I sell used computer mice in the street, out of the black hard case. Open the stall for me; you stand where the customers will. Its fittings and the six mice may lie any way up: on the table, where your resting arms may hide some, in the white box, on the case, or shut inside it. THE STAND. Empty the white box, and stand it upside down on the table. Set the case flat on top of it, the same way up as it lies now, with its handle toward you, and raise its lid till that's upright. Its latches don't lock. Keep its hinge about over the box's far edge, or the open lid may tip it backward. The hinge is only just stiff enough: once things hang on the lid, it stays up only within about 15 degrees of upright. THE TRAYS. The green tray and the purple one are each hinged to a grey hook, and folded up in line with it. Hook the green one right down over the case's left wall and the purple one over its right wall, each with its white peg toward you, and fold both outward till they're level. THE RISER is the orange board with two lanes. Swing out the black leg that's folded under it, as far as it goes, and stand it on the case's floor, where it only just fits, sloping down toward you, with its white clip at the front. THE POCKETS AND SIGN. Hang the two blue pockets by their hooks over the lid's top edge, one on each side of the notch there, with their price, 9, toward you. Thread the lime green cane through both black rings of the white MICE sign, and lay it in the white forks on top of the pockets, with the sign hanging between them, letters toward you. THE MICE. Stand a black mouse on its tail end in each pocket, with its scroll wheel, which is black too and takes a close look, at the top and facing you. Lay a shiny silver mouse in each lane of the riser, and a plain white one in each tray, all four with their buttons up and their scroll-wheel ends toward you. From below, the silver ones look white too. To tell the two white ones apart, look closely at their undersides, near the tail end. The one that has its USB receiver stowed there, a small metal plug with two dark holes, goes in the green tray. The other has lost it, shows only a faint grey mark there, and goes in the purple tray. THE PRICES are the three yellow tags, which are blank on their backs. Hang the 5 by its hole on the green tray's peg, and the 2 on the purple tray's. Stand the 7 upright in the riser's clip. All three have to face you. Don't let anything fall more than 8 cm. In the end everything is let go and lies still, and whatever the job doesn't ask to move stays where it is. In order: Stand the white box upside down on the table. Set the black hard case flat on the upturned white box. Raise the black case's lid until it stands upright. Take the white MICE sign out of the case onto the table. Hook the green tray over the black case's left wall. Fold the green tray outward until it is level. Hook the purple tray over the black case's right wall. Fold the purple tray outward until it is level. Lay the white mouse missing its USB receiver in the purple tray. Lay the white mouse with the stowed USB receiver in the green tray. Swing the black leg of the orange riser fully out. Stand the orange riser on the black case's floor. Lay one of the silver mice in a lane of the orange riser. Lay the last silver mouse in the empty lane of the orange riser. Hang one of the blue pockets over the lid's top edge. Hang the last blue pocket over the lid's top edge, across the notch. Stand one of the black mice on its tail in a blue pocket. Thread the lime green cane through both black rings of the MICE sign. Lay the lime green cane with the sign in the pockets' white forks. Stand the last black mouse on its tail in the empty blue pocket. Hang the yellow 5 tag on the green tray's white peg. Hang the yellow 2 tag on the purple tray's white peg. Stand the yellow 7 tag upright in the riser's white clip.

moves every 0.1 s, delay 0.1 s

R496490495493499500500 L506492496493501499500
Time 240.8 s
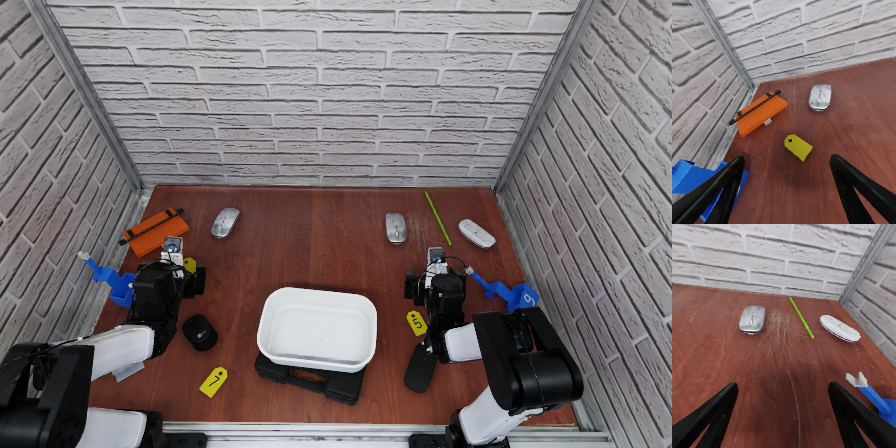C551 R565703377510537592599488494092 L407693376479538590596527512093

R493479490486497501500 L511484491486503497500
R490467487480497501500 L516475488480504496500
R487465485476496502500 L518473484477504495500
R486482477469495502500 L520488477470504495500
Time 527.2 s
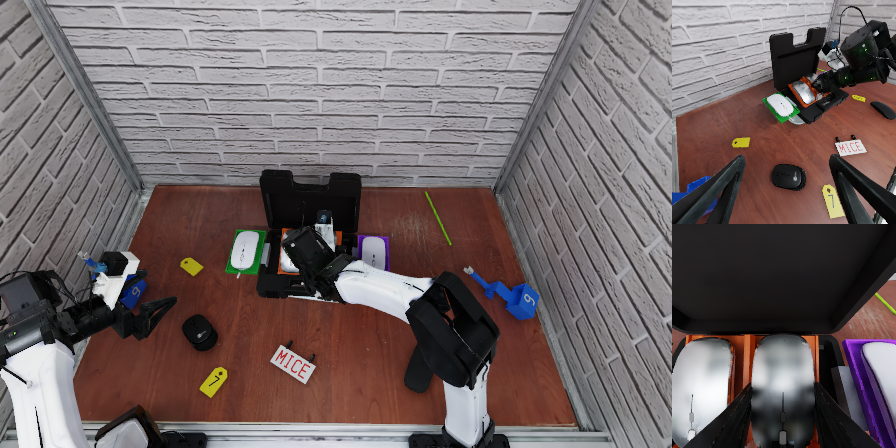C551 R498692384504559580600501494056 L419661340557540572578501438091

hold
hold
hold
R501500500500500500514
R501500500500500500509
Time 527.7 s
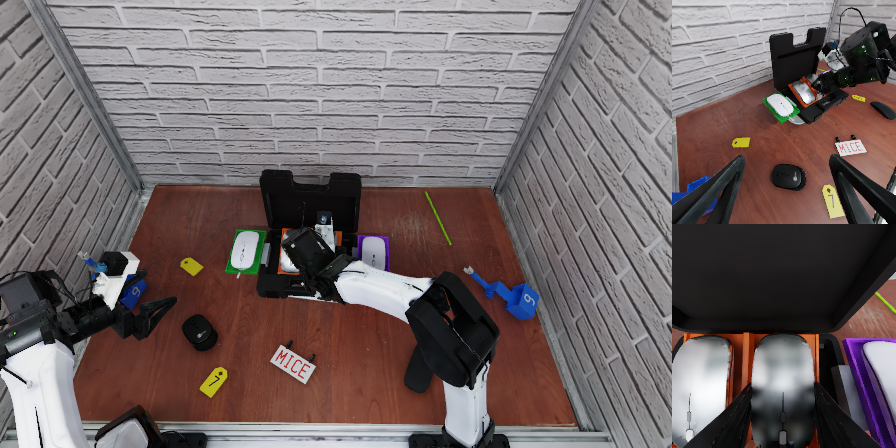C551 R498692384504559580600501494057 L419661340557540572578501438091

R501500500500500500505
hold
hold
hold
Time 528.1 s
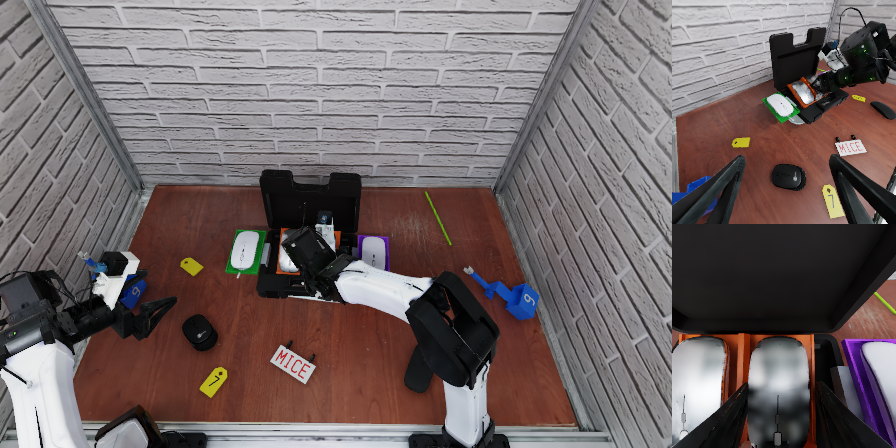C551 R498692384504559580600501494065 L419661340557540572578501438091

hold
R499495492 L495506504499493499500
R499489484 L490511508497485499500
R505478477500498500500 L486516510496480498500
R511465470502496501500 L483518512495477498500
R513458473504496503500 L482515513495479498500
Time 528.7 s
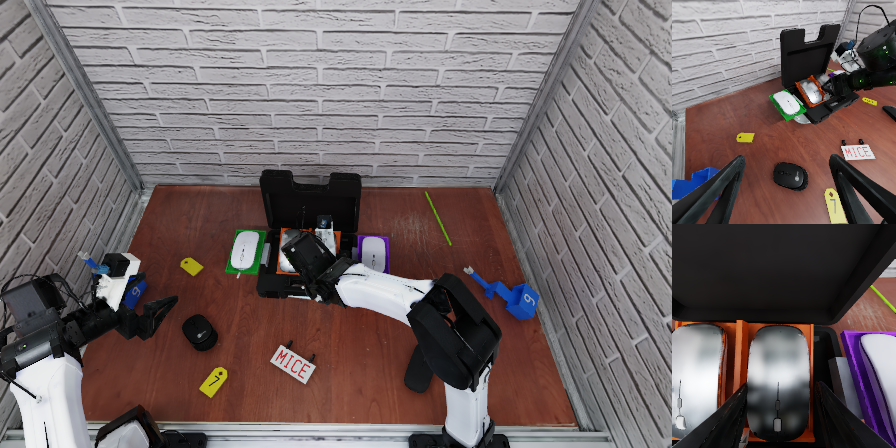C551 R499693380504561579600499496065 L417664341549541577584500447091

R521457481505493503500 L482514513496480498500
R526463488505489502500 L482513513496480498500
R532467490505485501500 L482514512497480498500
R522472497505488502500 L485510509498484499500
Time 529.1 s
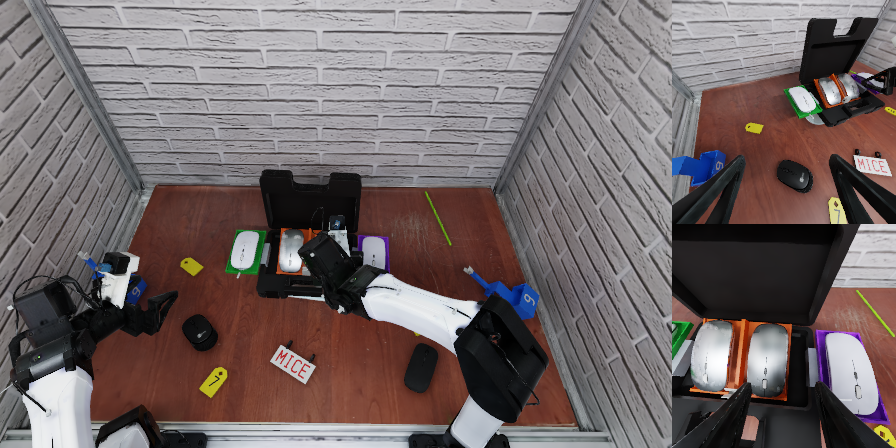C551 R507683373498559581600500503065 L414668344536545582592496461091

R518467498506486504500 L484510509498483499500
R517466497507484504500 L484510510498482499500
R525465492507482503500 L484513510498481499500
R518468495507486503500 L485511508498484499500
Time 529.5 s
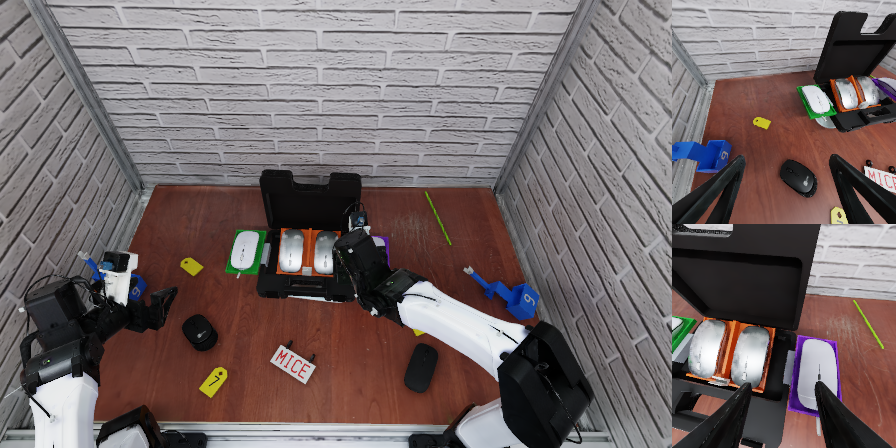C551 R517677372488557581599501514065 L412671346526547585596494474091

R515467493507485504527 L483510508499483499500
R517471491507483503527 L482509509499482499500
R525471486506481503516 L482512510498480499500
R518473489506485502500 L484509508499484500500
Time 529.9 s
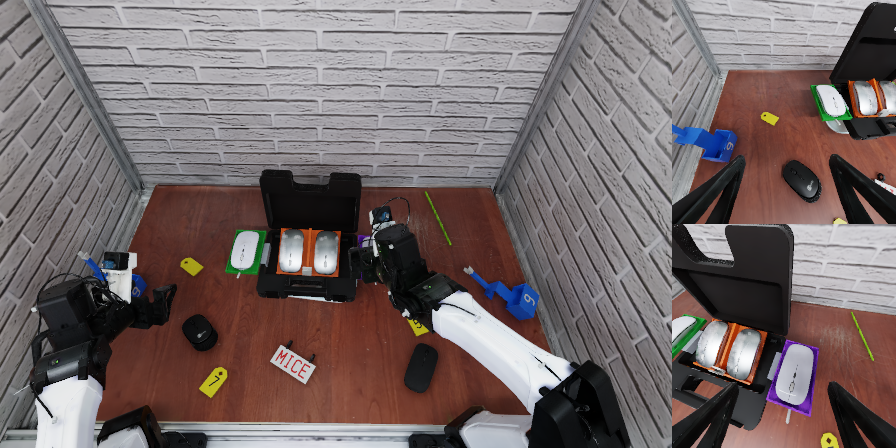C551 R526670371478553582597503524091 L409674348515550586599492487091

R514475484506483502500 L483509508499483500500
R515483480504482501500 L482510508499481500500
R525484476504481501500 L482513509499480499500
R517484480504485501500 L483511507499483499500
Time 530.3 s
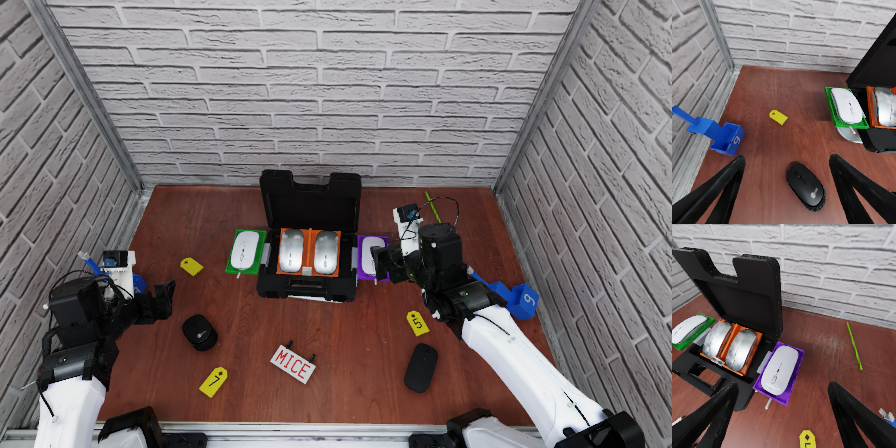C551 R537663369469548582594503534091 L407676350504551586600492500091

R511486475504483501500 L481511507500482500500
R511492471502482501500 L482509508500481500500
R521493466502482501500 L483512509499480500500
R513492472503485502500 L484508507500483500500
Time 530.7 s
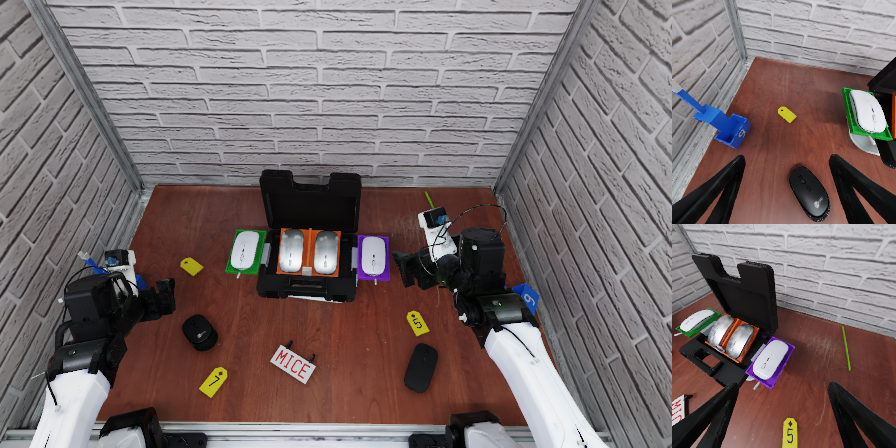C551 R547660364461545581591502542091 L404680352494555583599490514091

R506496468502484502500 L482508506501482500500
R505502464502484502500 L481508506501481500500
R513504459502485502500 L481511507500480500500
R506501466502487502500 L484509505500483500500
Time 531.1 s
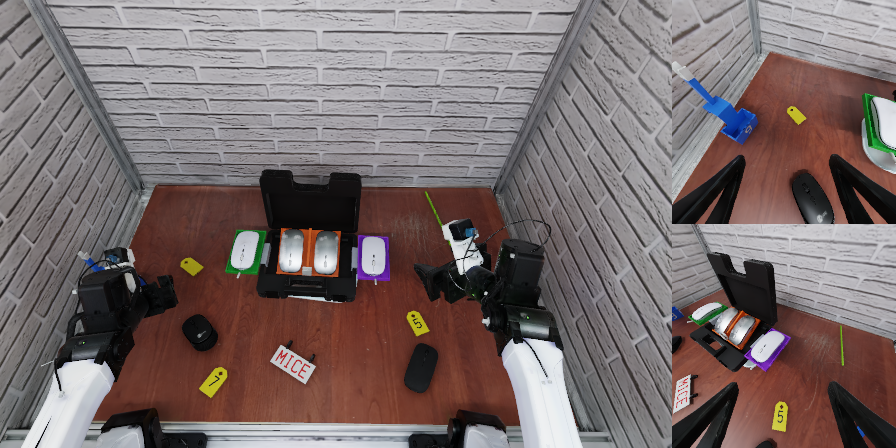C551 R556660356456543578587501549091 L401683354483558580596490527091

R501502465502486502500 L483507505501483500500
R502505462501486503500 L483506506501482500500
R510506457502487503500 L482508507500480500500
R502503465502488503500 L485504506501483501500
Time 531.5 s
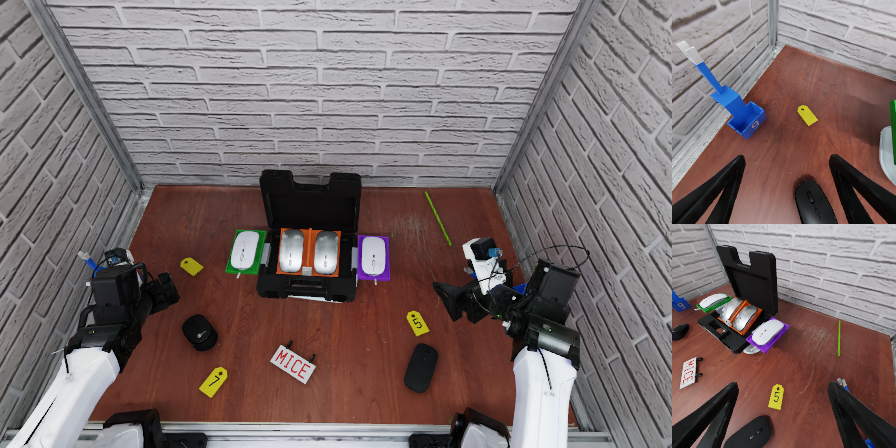C551 R564662347453543577585500552091 L398688355474562574591491540091

R489496476503487504500 L482501508502480501500
R481489487504488503500 L479500511503476501500
R485486492505492503500 L476504514502472501500
R488484495505495503500 L475507513501470501500
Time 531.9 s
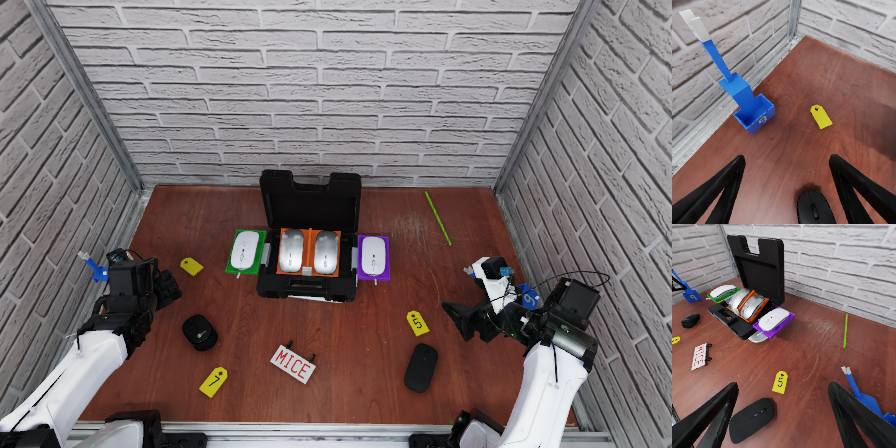C551 R565666341447544573582502558091 L395693357463566566584493554091

R491485496504496503500 L474507511501468501500
R493487497503497502500 L474507510501468501500
R496492498 L474509507500468501500
R497497499 L475512504498468502500
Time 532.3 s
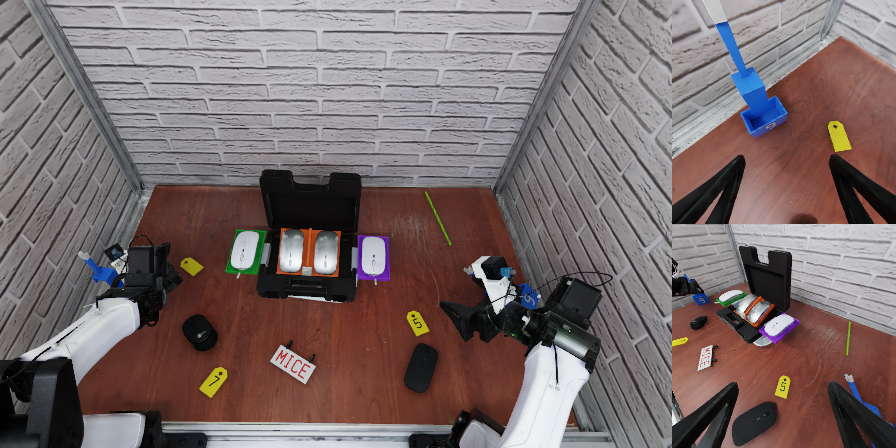C551 R563662340444541572579501561091 L390698363449569552567494574091

R499500499 L481508499499476502500
L482507496498478503500
L483507494498479503500
L483508497497480503500
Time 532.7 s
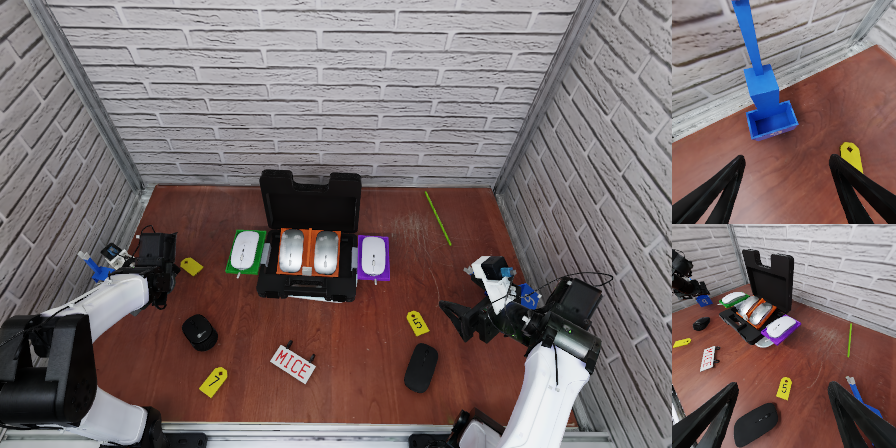C551 R563662340443540572579502562091 L386701365440570539550494587091

L486507494497484504500
L487505492496486504500
L487504492496487504500
L487504494496487504500
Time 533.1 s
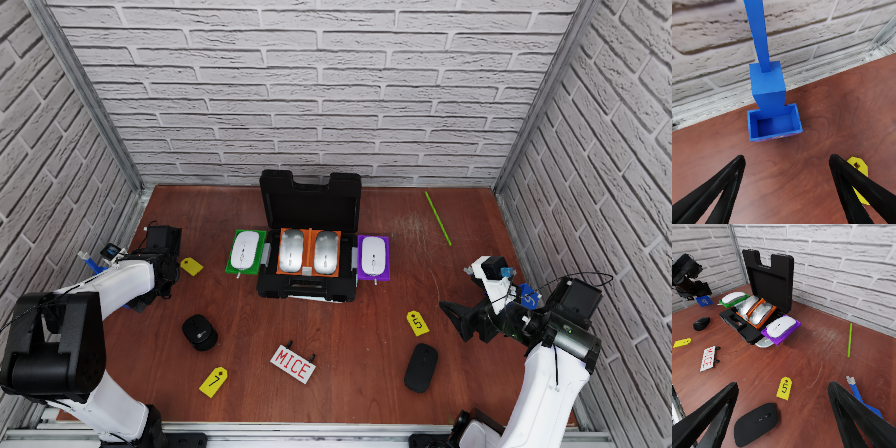C551 R563662340443540572579502562091 L384704367437572530538495592091

L486506493496487504500
L485506492495486504500
L485505491495488505500
L487502490496491505500
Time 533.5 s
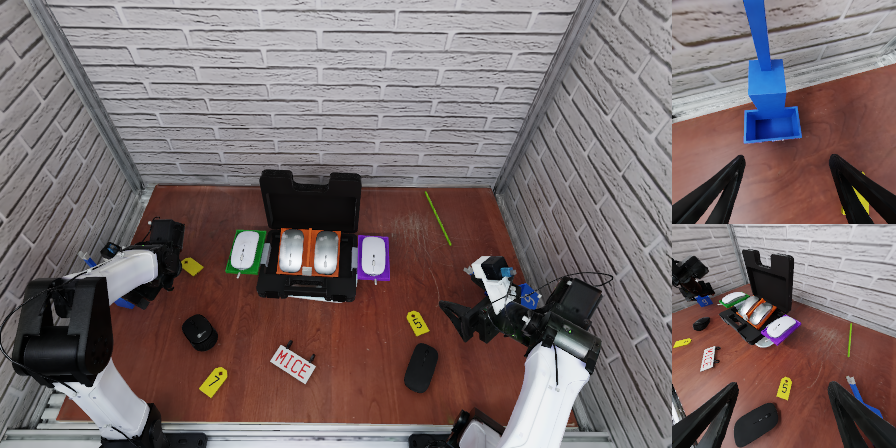C551 R563662340443540572579502562091 L383706369436573523530496595091

L489500488496493506500
L490499489496495506500
L490499490497495506500
L491499491497496505500
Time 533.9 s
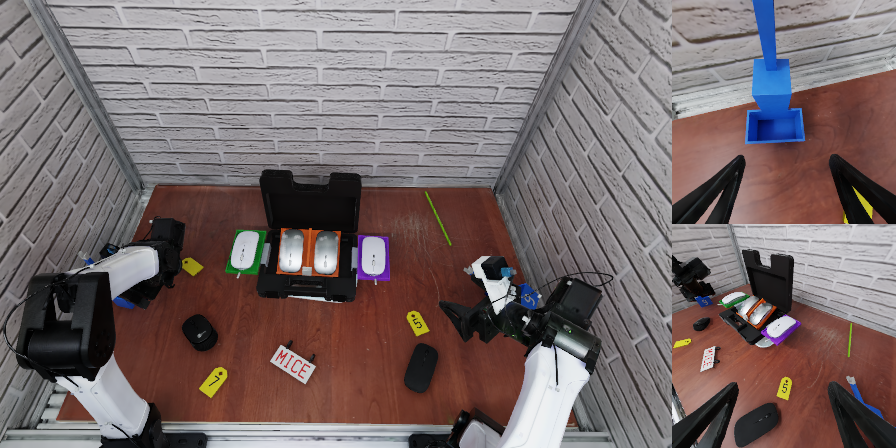C551 R563662340443540572579502561091 L382706368435573520526496596091

L492500492497497505500
L494500494498498503500
L497500497
L498500498
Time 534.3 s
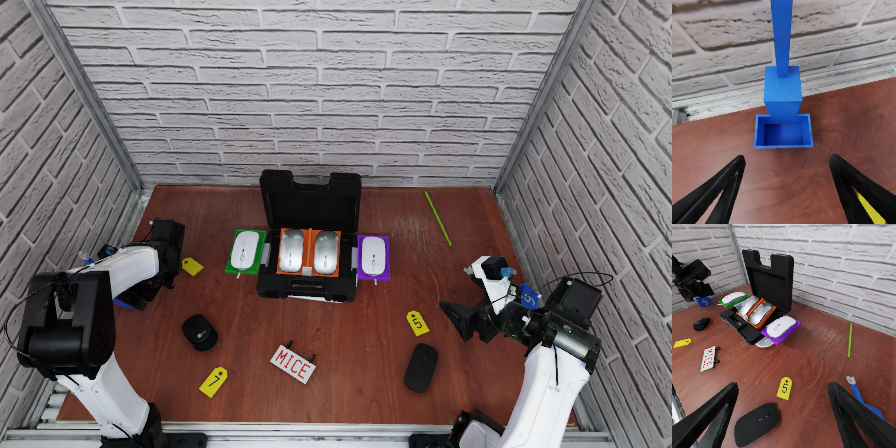C551 R563662340443540572579502561091 L380706367431571517523499597091

hold
hold
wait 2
L493510502
L484519504499499499500
